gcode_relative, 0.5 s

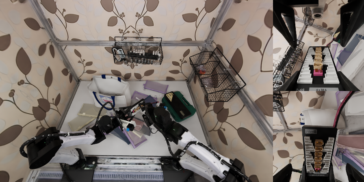R 249 -84 251, 70 59 -39, -30 -25 -92, 92. L 252 -17 234, 64 -77 -1, -29 -22 -93, 64. Camera -122 -57 896, 63 1 -78, 1 -100 -1

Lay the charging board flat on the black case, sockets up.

T1 G91 G1 X14.5 Y13.4 Z-9.5 A0.8 B0.4 C0.5 S93.6
T2 G91 G1 X-0.1 Y0.1 Z0.3 A0.0 B0.0 C0.0 S45.3
